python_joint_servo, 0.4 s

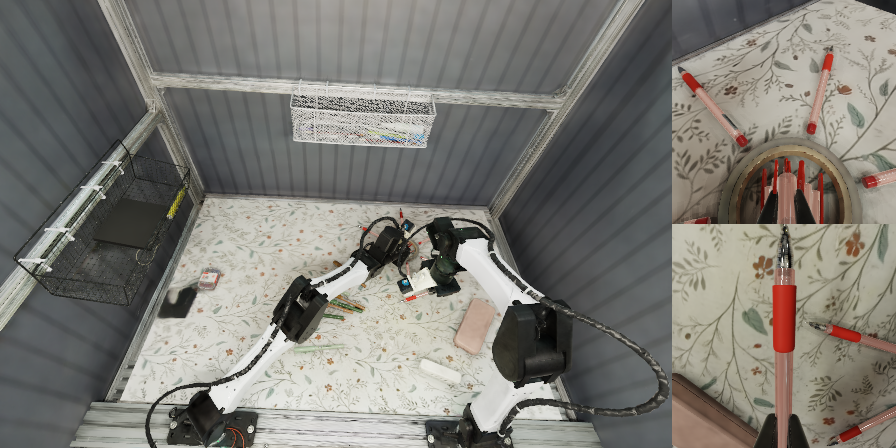R joints 9 105 86 -70 0 -97, 335 -243 101, 1 1 -100, 96 29 1, 8. L joints -43 162 139 -5 0 -1, 535 -200 36, 64 -61 -48, -69 -73 0, 12. Camera -69 31 871, 63 0 -77, 4 -100 2
right.servo_j([0.164, 1.826, 1.497, -1.228, 0.005, -1.690])
right.gripper.move(0.008)
left.servo_j([-0.757, 2.823, 2.424, -0.086, 0.005, -0.009])
left.gripper.move(0.012)

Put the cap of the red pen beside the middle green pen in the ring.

right.servo_j([0.164, 1.826, 1.497, -1.227, 0.005, -1.690])
right.gripper.move(0.000)
left.servo_j([-0.758, 2.821, 2.422, -0.081, 0.009, -0.010])
left.gripper.move(0.000)
